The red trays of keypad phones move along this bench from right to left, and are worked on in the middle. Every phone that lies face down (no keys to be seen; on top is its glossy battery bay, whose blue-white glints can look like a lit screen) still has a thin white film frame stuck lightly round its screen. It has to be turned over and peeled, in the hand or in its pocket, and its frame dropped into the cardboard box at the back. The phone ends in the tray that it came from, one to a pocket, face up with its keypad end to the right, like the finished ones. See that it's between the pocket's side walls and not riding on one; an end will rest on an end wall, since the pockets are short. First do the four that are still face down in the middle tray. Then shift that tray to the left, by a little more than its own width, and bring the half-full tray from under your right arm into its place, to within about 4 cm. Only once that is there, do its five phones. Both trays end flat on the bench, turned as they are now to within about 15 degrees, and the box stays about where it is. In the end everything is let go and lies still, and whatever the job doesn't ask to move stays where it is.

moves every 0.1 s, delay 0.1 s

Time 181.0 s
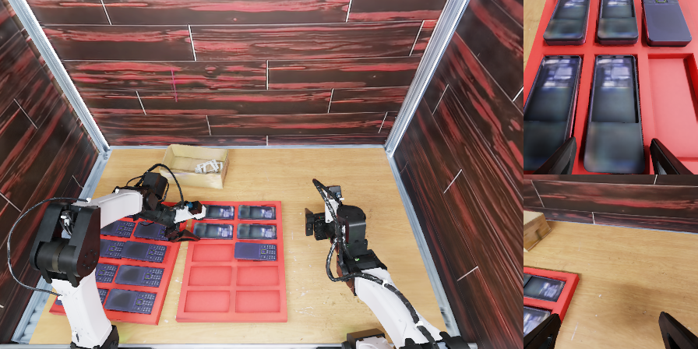C551 R541682363484543589598501517088 L449712363571570501501501400065

L500505501
L500503501
L499503501
L499503500
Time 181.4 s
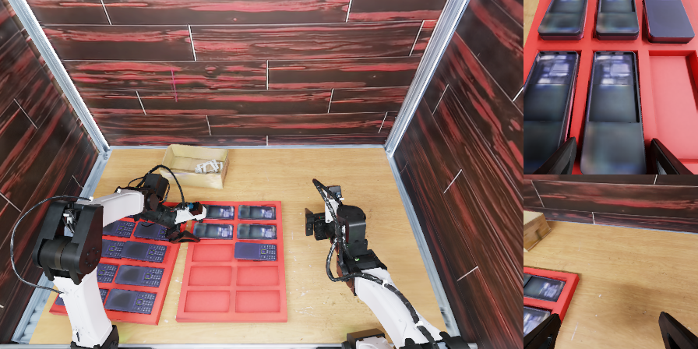C551 R541682363484543589598501517088 L449713363571570500501500400065

L499503500
R500500500 L499503500500500500460
L499503500500500500460
L499503499499500501460
L499503499499500501460
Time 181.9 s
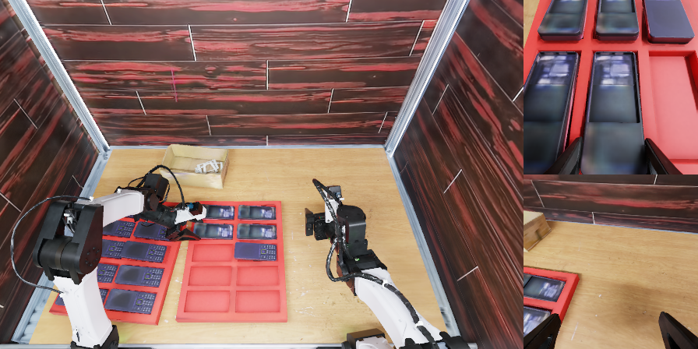C551 R541682363484543589598501517088 L449713363572570500500500400053

L499498499500500501460
L499494500502500500490
L500473500508498499490
L500452501513497498490
L505426496515489492490
L511407496516482487490
